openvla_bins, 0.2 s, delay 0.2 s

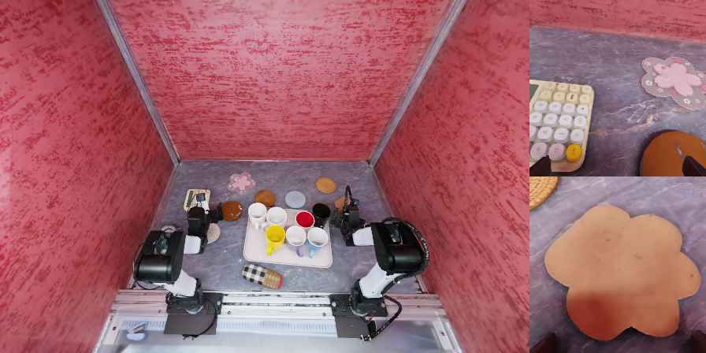R 393 200 1025, 27 -12 95, 93 27 -24, 95. L -254 136 989, 1 -48 88, 100 -8 -6, 95. Camera 928, 0 -64 -76

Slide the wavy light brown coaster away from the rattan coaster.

129 124 136 125 124 127 255 128 128 128 128 128 128 255
